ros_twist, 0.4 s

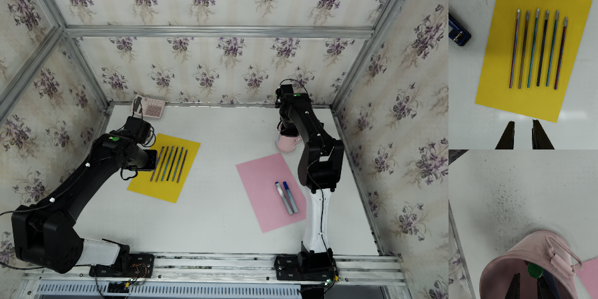R 501 -311 107, 26 -37 -89, -90 24 -36, 15. L 304 238 154, 36 0 -93, 0 -100 0, 15. Camera -118 -30 868, 57 0 -82, 1 -100 1

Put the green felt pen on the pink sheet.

right_twist: {linear: {x: 0.000, y: 0.000, z: 0.000}, angular: {x: 0.01, y: 0.00, z: 0.00}}
right_gripper: {position: 0.015}
left_twist: {linear: {x: 0.000, y: 0.000, z: 0.000}, angular: {x: 0.00, y: 0.00, z: 0.00}}
left_gripper: {position: 0.016}
